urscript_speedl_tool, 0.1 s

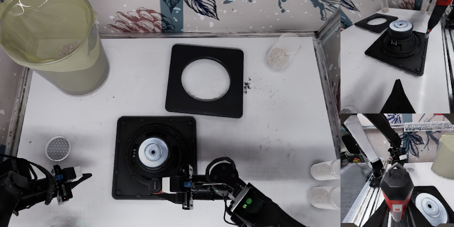R -43 647 16, -98 20 0, 1 3 100, 32. L -258 755 50, 78 54 32, 38 1 -92, 0. Camera 848, -1 95 31, 100 1 0

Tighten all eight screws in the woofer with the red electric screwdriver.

speedl(in_tool([-0.034, -0.004, 0.028, -0.02, -0.02, -0.01]), a=5) # right
rq_move(255) # right
speedl(in_tool([0.000, 0.000, 0.000, 0.00, 0.00, 0.00]), a=5) # left
rq_move(255) # left
